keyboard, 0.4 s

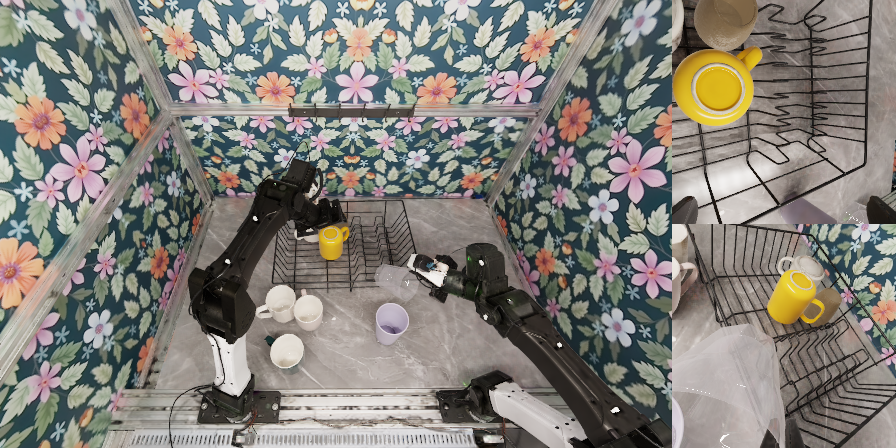R 201 661 388, -67 48 56, 41 -39 82, 4. L -17 650 529, 51 81 29, 85 -53 -2, 95. Camera 899, 0 77 63, 100 0 0

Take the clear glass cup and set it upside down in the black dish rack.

R> a54 r31 w9 i18 q17 j1 x4 L> a4 r33 s43 k21 q13 l14 x1
